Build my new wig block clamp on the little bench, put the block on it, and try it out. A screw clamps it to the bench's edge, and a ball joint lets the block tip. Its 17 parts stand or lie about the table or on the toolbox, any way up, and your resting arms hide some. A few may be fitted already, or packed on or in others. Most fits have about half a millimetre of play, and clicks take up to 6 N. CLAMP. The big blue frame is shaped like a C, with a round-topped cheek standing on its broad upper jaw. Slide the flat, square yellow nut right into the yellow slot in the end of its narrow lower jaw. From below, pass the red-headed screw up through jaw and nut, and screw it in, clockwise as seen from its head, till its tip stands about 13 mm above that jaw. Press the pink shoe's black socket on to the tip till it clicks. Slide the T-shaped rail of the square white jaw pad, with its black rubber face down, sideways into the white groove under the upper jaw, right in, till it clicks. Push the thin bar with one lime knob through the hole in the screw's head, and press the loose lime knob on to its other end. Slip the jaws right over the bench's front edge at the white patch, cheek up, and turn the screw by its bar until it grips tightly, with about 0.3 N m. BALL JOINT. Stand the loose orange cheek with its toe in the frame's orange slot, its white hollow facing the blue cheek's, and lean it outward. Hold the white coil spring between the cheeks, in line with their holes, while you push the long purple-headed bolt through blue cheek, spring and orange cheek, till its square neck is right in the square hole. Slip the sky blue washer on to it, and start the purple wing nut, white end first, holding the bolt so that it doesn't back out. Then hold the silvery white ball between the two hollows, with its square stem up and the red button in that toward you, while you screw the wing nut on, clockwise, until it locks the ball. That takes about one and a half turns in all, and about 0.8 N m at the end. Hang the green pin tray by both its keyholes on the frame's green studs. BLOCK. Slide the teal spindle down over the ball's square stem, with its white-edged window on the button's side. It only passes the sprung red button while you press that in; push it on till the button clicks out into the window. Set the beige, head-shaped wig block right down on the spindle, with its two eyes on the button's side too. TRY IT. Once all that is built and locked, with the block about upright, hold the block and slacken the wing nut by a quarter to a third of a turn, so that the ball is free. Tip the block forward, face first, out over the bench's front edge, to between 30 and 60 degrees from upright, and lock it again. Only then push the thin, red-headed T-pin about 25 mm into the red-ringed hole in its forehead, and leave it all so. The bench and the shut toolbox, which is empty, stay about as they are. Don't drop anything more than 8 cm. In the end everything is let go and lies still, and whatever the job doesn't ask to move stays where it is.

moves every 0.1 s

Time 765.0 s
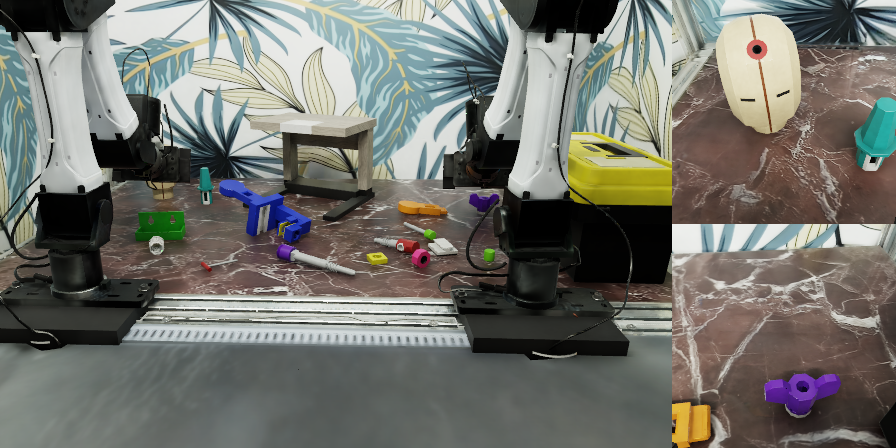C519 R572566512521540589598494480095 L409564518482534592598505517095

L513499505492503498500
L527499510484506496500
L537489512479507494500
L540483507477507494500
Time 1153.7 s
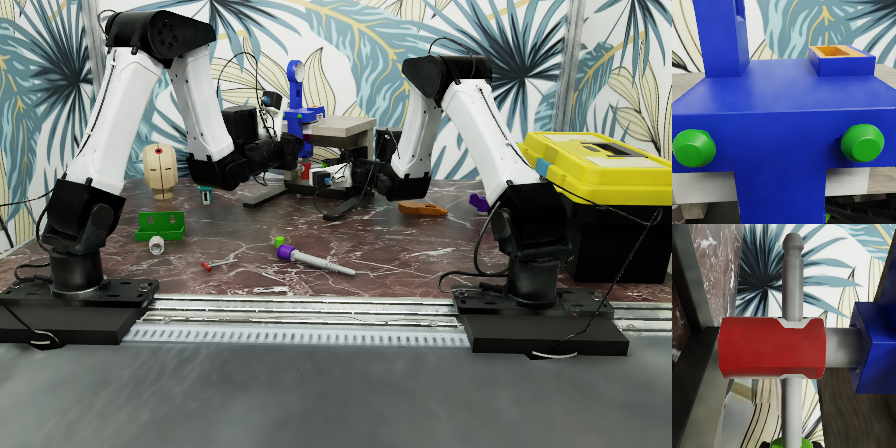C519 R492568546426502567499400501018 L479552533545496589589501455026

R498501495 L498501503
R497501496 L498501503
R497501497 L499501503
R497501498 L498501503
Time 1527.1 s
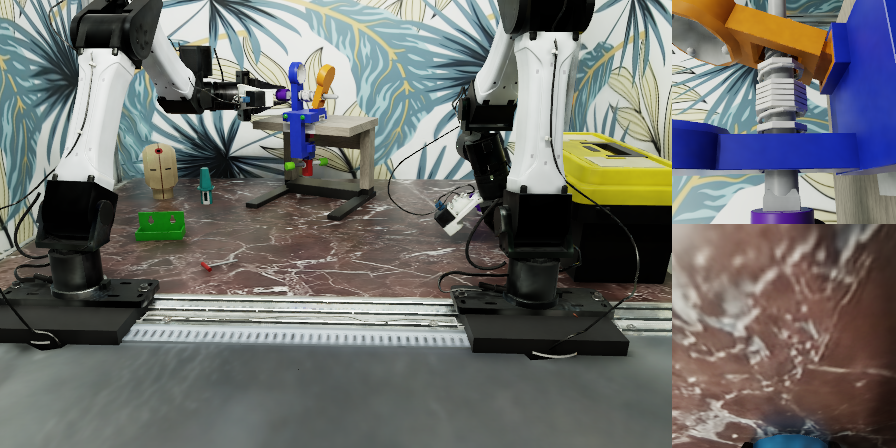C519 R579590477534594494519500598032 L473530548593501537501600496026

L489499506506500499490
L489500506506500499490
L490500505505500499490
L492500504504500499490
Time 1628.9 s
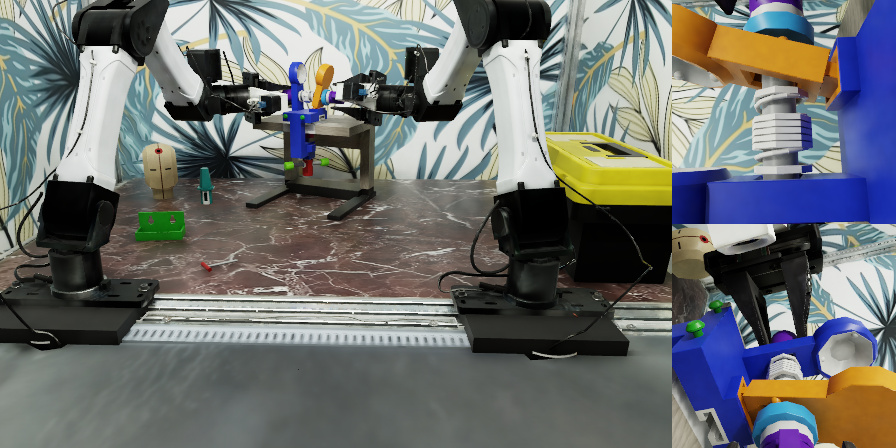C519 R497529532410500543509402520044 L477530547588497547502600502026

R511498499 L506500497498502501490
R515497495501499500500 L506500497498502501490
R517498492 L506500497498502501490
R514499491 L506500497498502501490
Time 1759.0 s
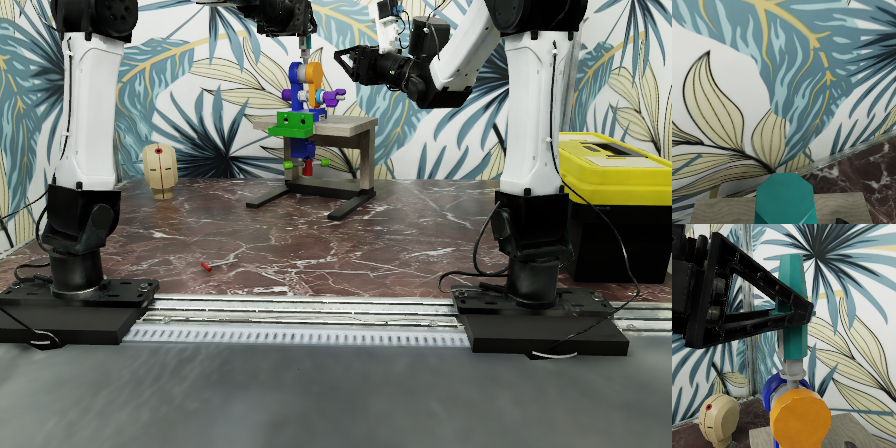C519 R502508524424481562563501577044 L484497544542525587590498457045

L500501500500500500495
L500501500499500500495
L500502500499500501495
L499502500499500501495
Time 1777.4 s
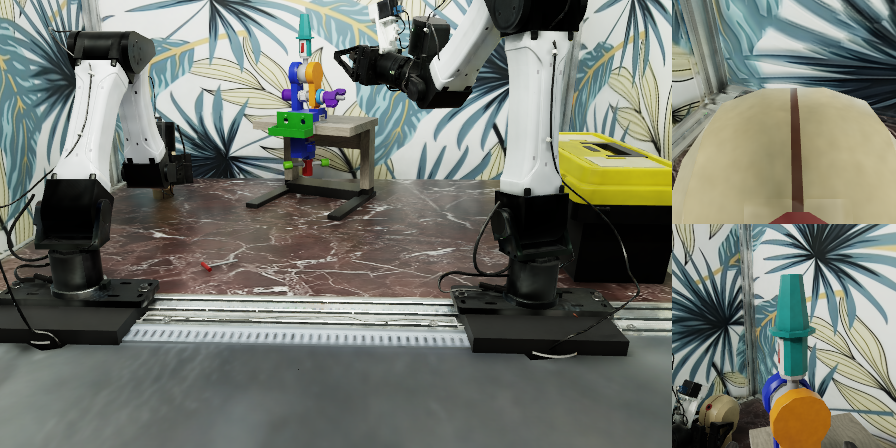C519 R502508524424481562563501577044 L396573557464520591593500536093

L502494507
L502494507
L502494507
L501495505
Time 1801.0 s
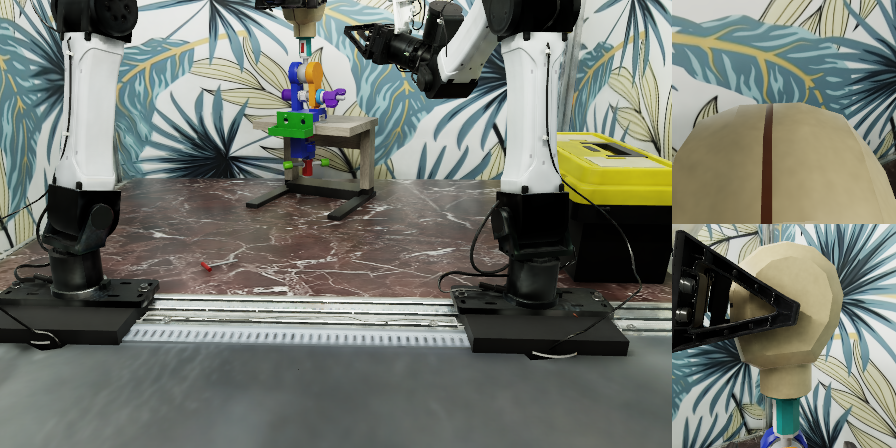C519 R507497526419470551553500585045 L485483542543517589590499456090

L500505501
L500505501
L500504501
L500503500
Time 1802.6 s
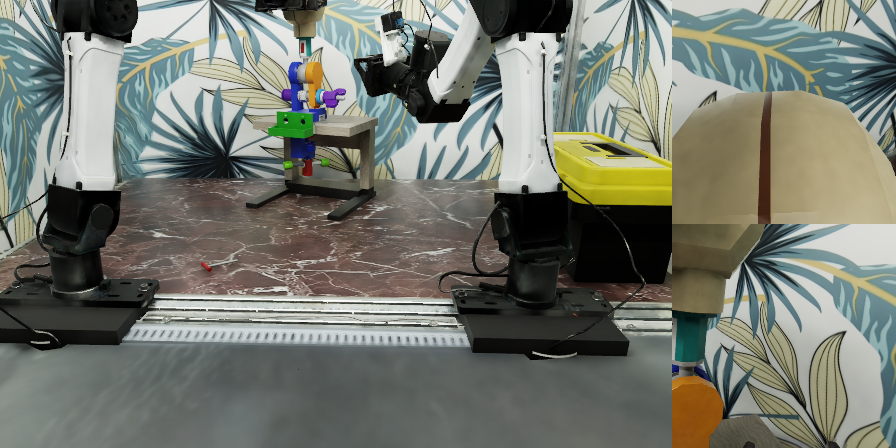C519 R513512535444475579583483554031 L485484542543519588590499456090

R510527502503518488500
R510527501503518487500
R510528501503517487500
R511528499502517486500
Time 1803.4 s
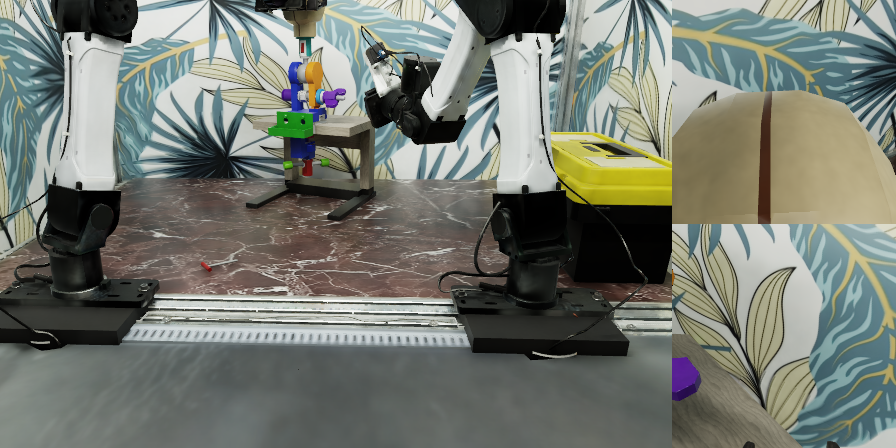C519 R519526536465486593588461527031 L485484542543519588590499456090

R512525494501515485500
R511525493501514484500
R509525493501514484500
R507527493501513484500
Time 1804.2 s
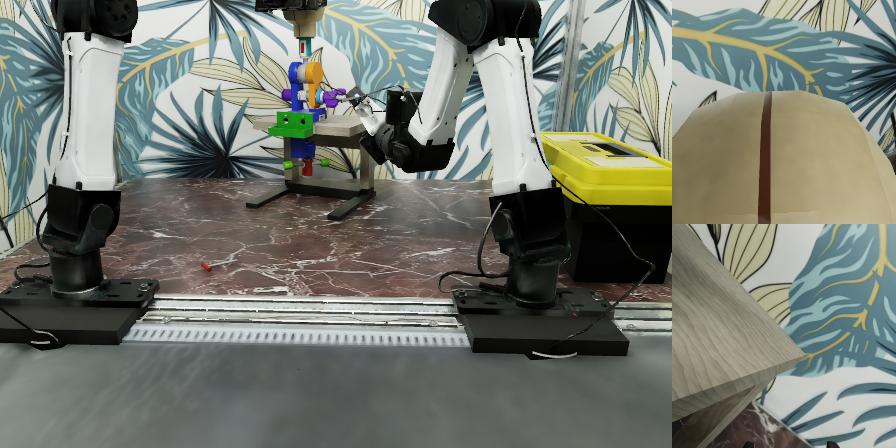C519 R522546533488498599574433508031 L485484542543519588590499456090

R502528488500510483500
R501527488499509482500
R501526487498508482500
R500524487498506481500
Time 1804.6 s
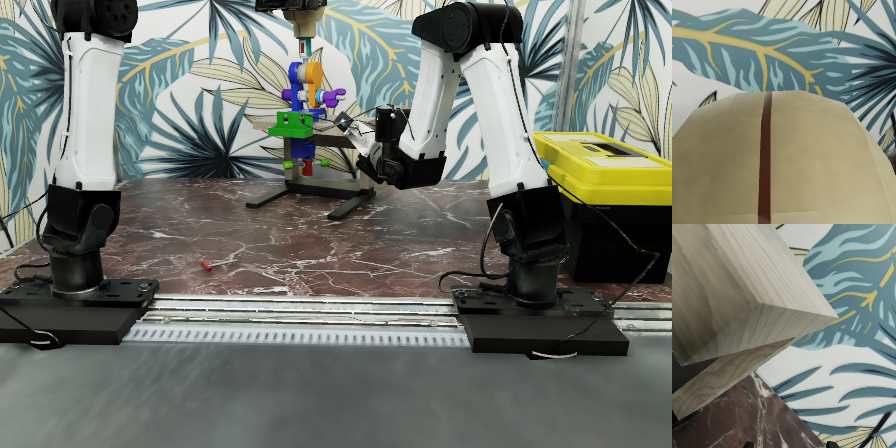C519 R522554531495503600563422505031 L485484542543519588590499456090

R499524487498505481500
R498523486498504480500
R498523486497504480500
R496521486497502480500
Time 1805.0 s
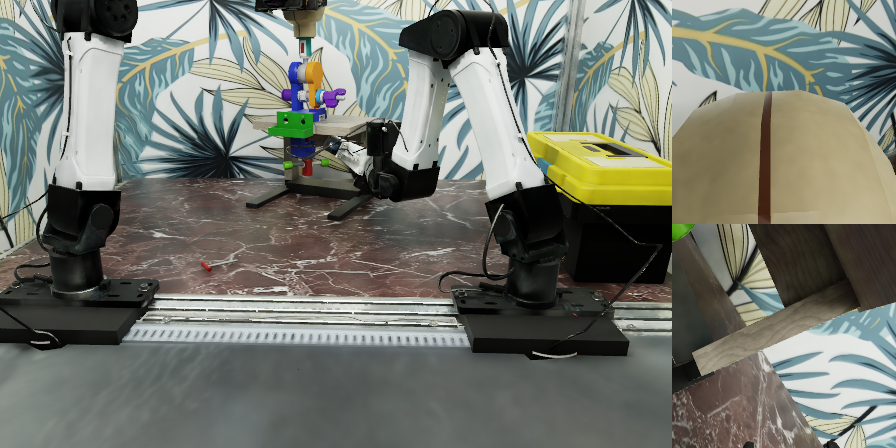C519 R521562528500507600546412506031 L485484542543519588590499456090

R494520486497500481500
R482514495500495482500
R470508504502490483500
R474501506503491488500
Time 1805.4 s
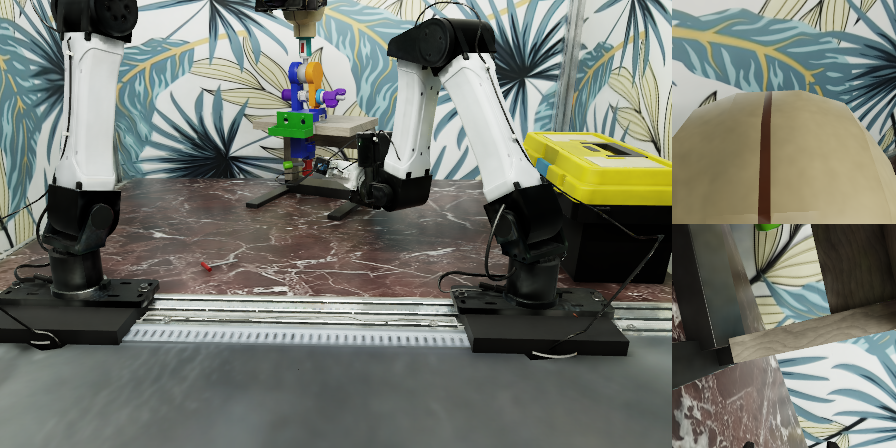C519 R516568528500510599527404510031 L485484542543519588590499456090

R470495510505489489500
R467494510506488489500
R470498507504489491500
R470499505504489490500
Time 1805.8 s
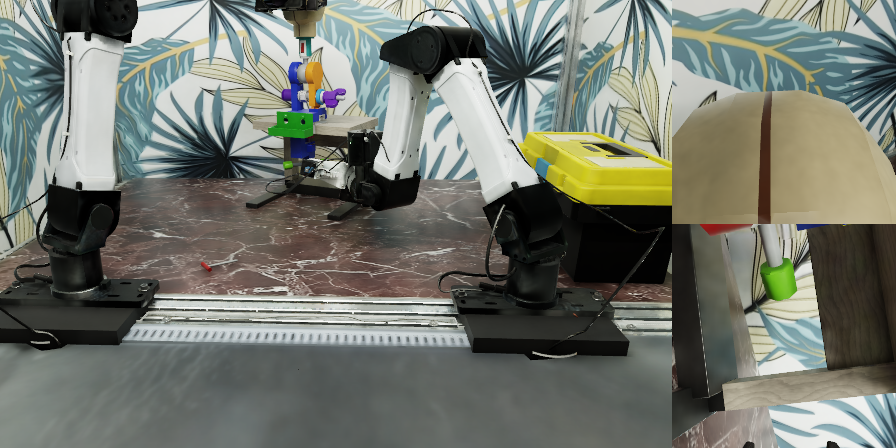C519 R509567532493507600517402508031 L485484542543519588590499456090

R472499504504489490500
R472499506505490491500
R477501503503491493500
R480502501503492493500
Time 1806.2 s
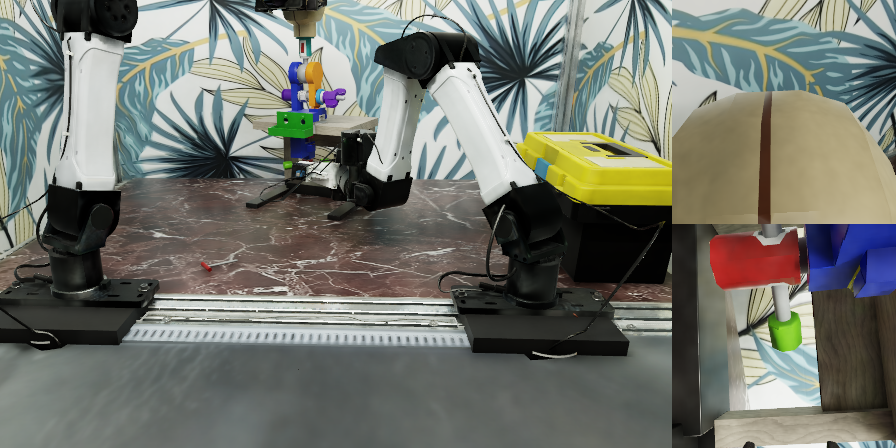C519 R503566534488504599510401506031 L485484542543519588590499456090

R481500500503493494500
R481501501503493494500
R482502500503494495500
R483502499502494495500
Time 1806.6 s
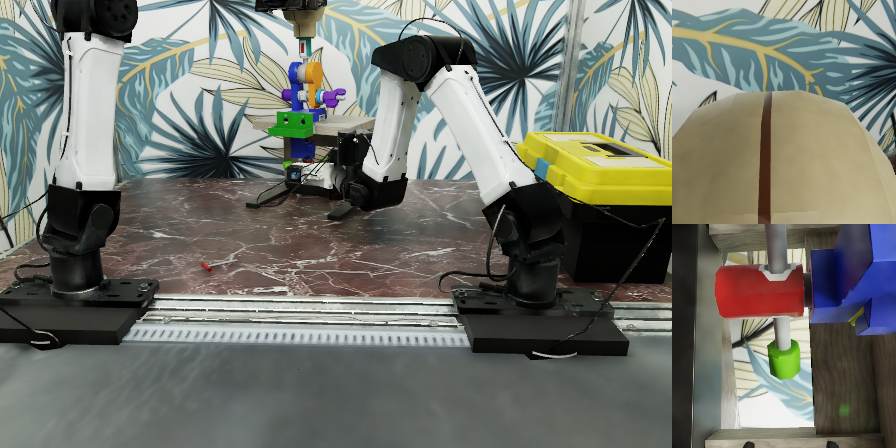C519 R500566536484503599504400503031 L485484542543519588590499456090

R483502499502494495500
R484501499502494496500
R486502499502494497500
R489504498501495497500
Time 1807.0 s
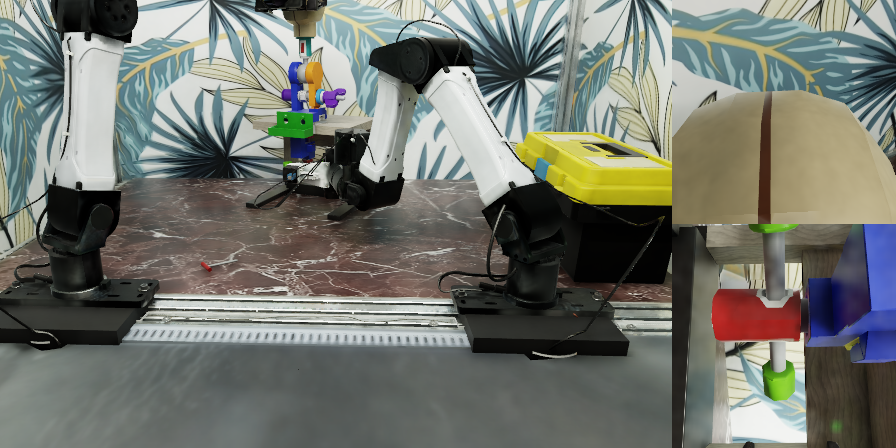C519 R497565536482501598501400501031 L485484542543519588590499456090

R491505497500496498500
R492504497500496499500
R492503497500496499500
R492503497500496499500
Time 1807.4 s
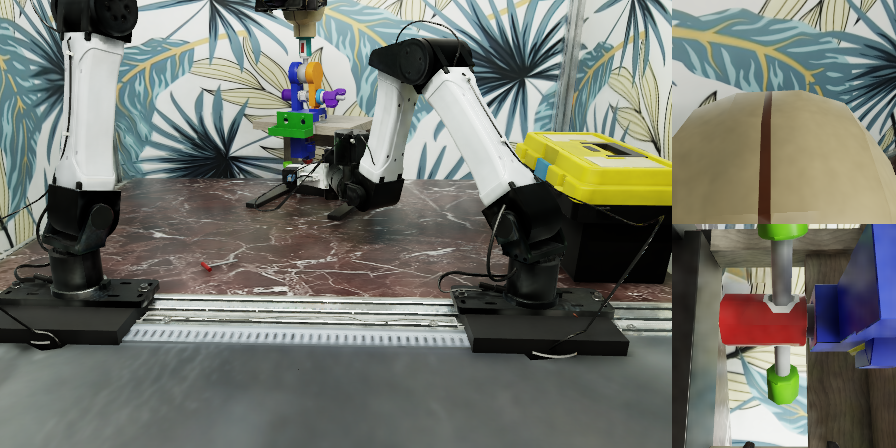C519 R497565536481501598500400501031 L485484542543519588590499456090

R493503497500497499500
R495502497
R497501498
hold
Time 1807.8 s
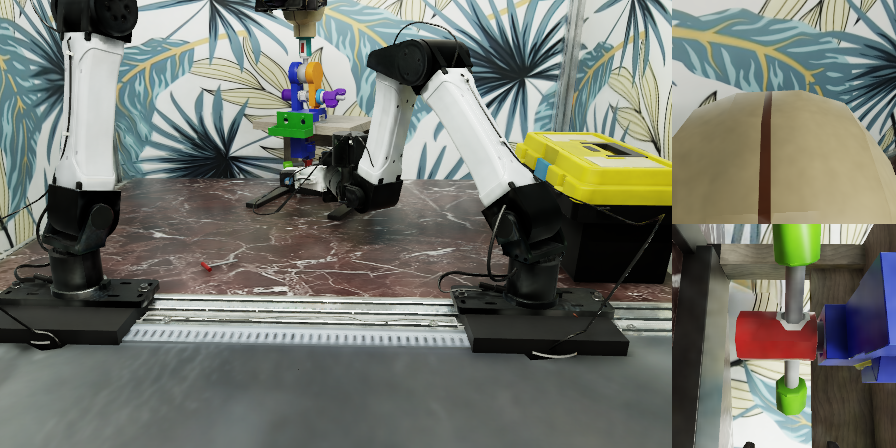C519 R495566535478502598499400502031 L485484542543519588590499456090

hold
hold
hold
hold
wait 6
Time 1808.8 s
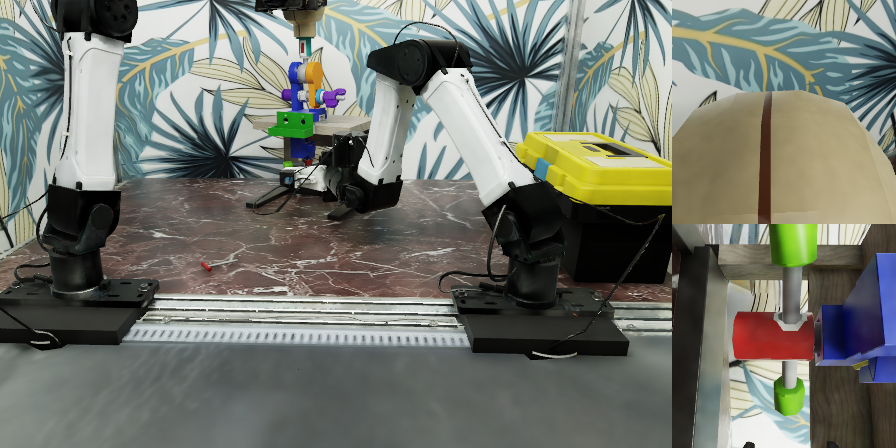C519 R495566535478502598499400501031 L485484542543519588590499456090

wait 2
R500501504500499500500
R500502509499498501500
R499502512
R498500514
R500501515
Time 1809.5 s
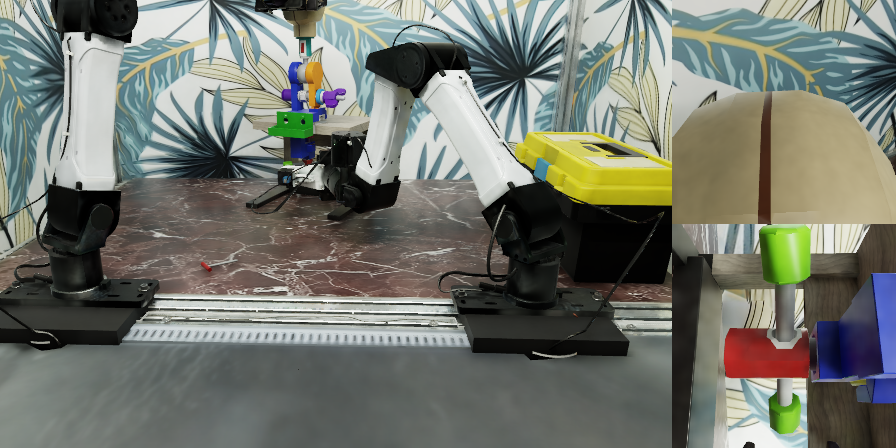C519 R493565537476500597500400500031 L485484542543519588590499456090

R501503516
R501505515497499500500
R500506515497499500500
R500507514497499500500
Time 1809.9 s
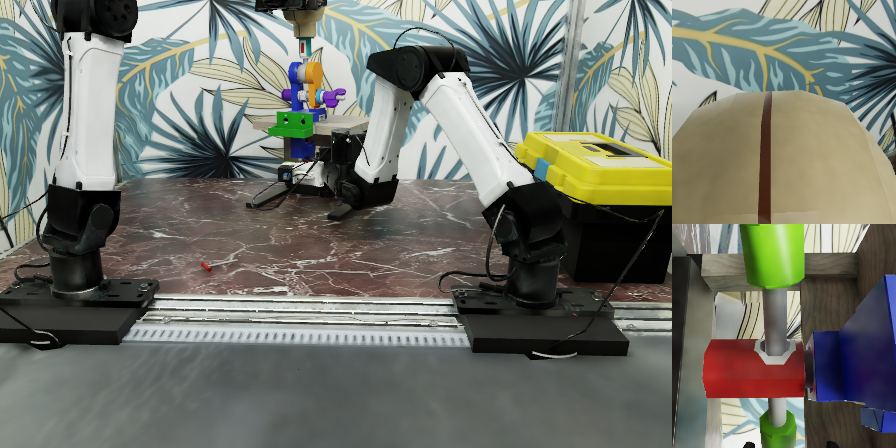C519 R493565541476499597501400499031 L485484542543519588590499456090

R500506513497500500500
R500506511497500500500
R500504511
R501504512
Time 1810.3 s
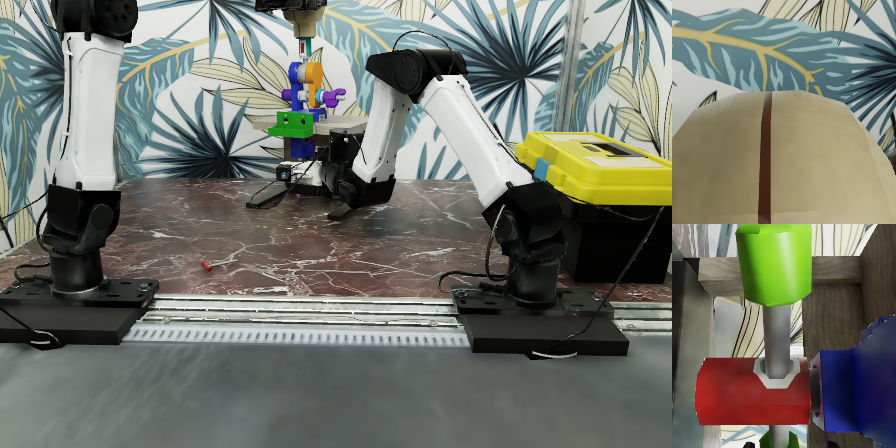C519 R492565543476499597501400499031 L485484542543519588590499456090

R502504512
R503505509
R503506507
R502506505
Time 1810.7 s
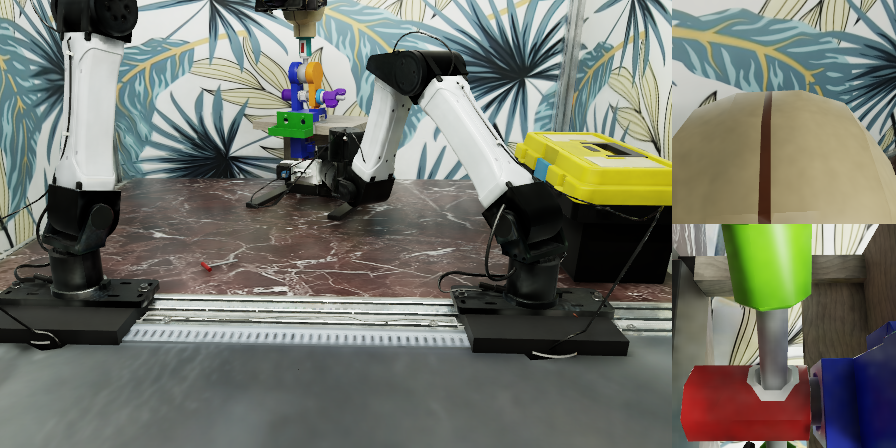C519 R492565545476499597501400499031 L485484542543519588590499456090

R502505505
R502504504
R502504504
R502504504
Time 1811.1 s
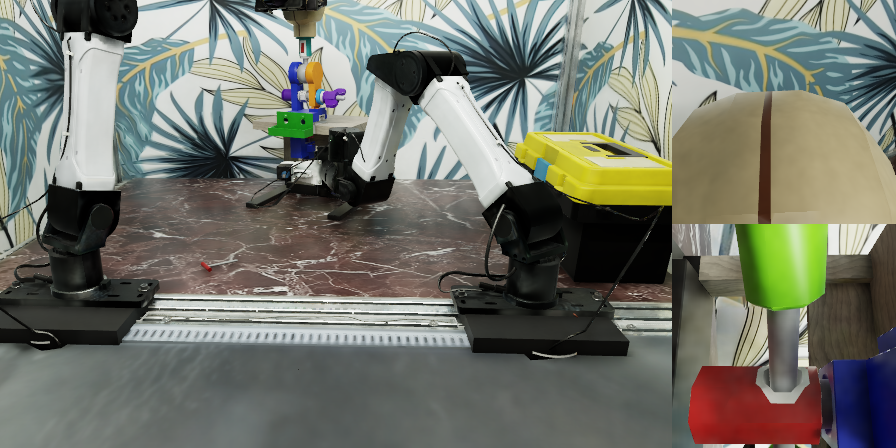C519 R492565546476501597500400501031 L485484542543519588590499456090

R502502503
R501502501
hold
hold
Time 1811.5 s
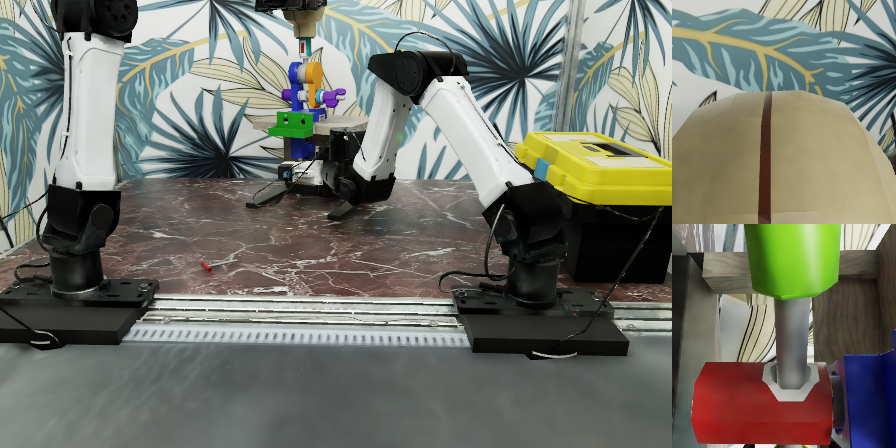C519 R492566547476502597501400502031 L485484542543519588590499456090

R500500499500500500470
R500500499500500500470
R500500499500500500485
R500500499501500500484
R500500500501500500484
R500499500
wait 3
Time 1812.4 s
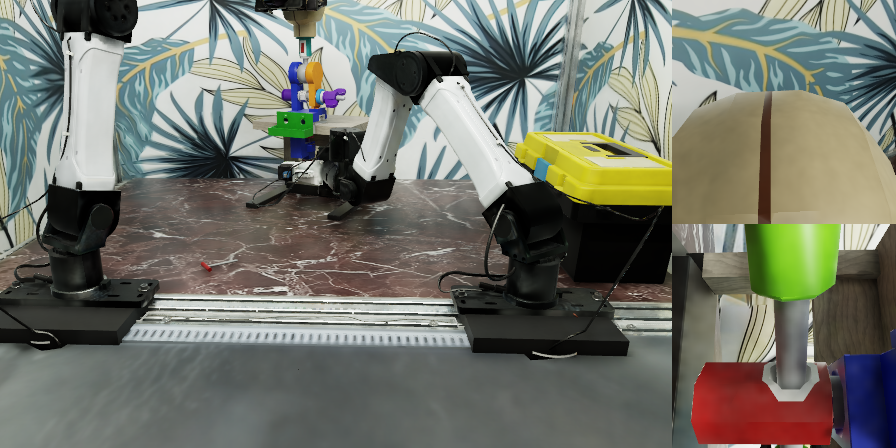C519 R492566547476501597501400502017 L485484542543519588590499456090

R497499500501496500490
R494499500501491499490
R493499500501489499490
R493499500500488499490
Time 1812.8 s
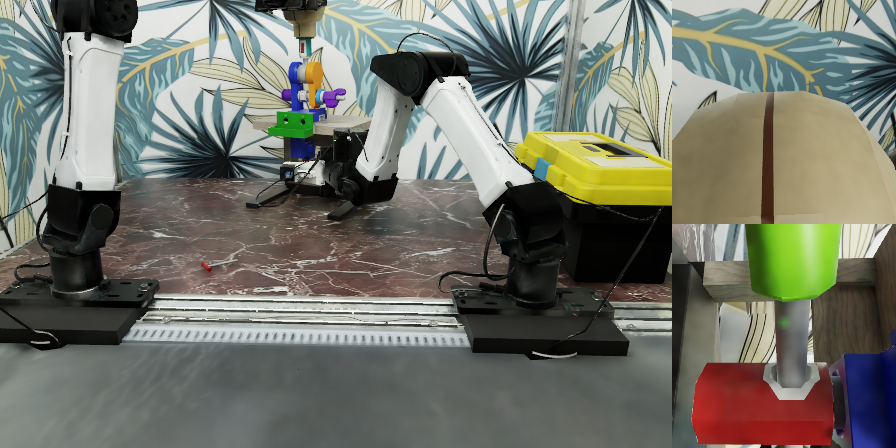C519 R492566547471501596501400502017 L485484542543519588590499456090

R493499500500488499490
R493499500500488499490
R493500500500488499490
R493500500500488499490
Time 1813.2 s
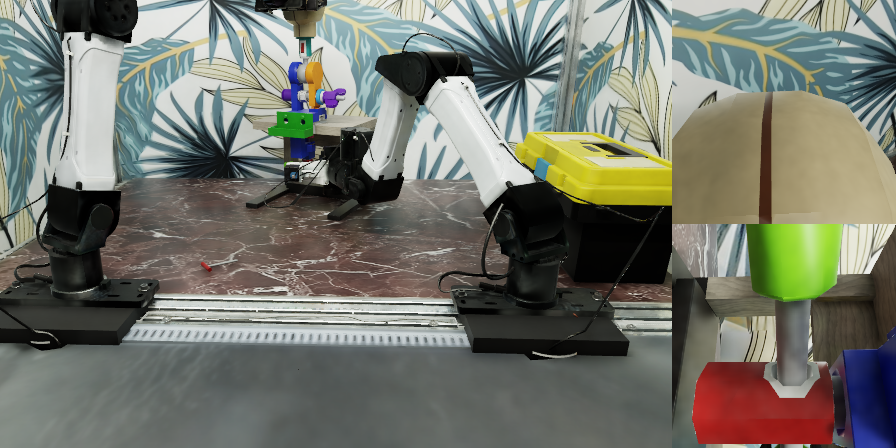C519 R491566548462501592501400502017 L485484542543519588590499456090

R493500500500488499490
R493499500500488499490
R493500500500488499490
R492500500500488499490
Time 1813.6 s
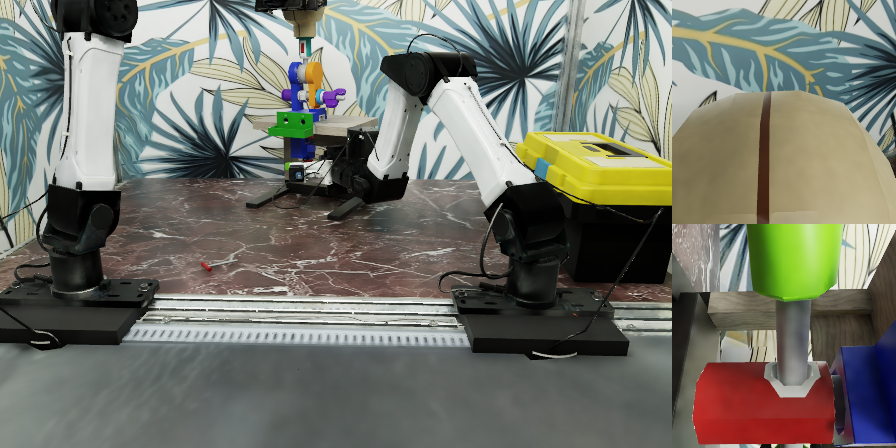C519 R491566548455501589501400502017 L485484542543519588590499456090

R493500500500488499490
R494500501500488498490
R495499502500489498490
R496499502500490499490
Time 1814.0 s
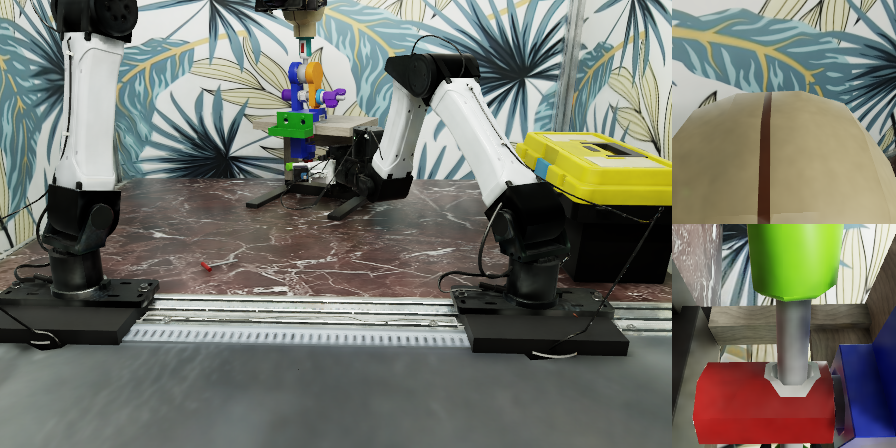C519 R490566549446500584501400501017 L485484542543519588590499456090

R497500502499493499490
R497499501499495499490
R498499501499496499490
R498499501499497499490
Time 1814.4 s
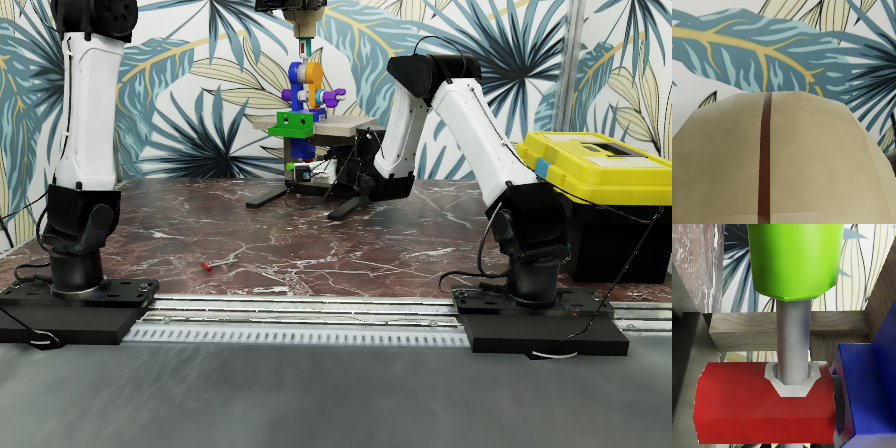C519 R490566549443501582501400501017 L485484542543519588590499456090

R498499501
hold
hold
hold
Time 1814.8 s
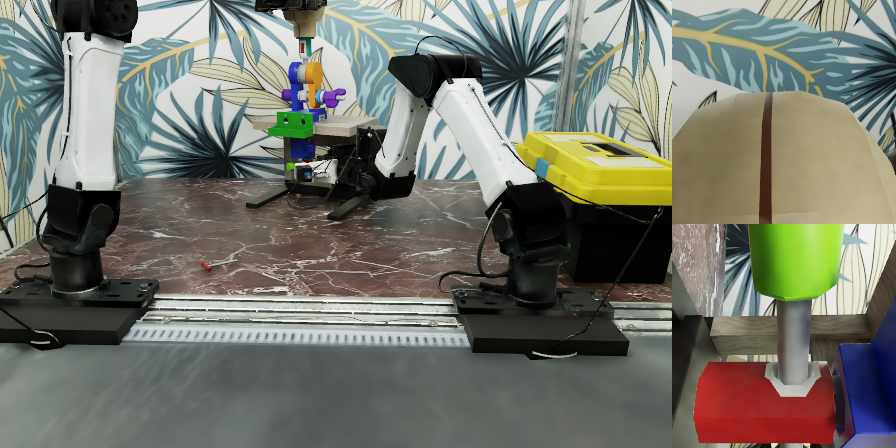C519 R489566549441501581501400502017 L485484542543519588590499456090

hold
hold
hold
R497500499500496499490
R494501498499491499490
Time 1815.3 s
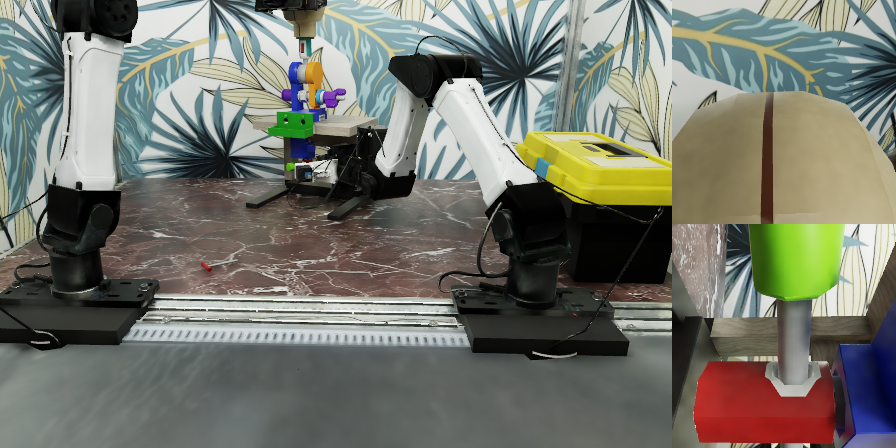C519 R489566549440501580500400502017 L485484542543519588590499456090

R493501498499489499490
R493501498500488500490
R494501499500489500490
R495500500501489501490
